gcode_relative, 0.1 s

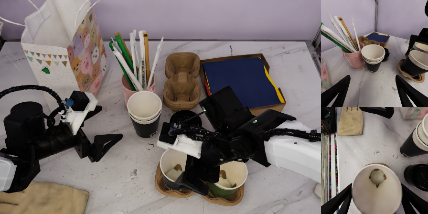R 201 -69 110, 10 60 -80, 98 -19 -2, 93. L 299 108 133, 56 -78 -27, -81 -59 2, 92. Camera -104 -30 722, 61 2 -79, 2 -100 -1

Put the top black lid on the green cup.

T1 G91 G1 X0.4 Y-0.8 Z9.2 A1.1 B-1.3 C-0.1 S93.2
T2 G91 G1 X0.0 Y0.0 Z0.0 A0.0 B0.0 C0.0 S93.2
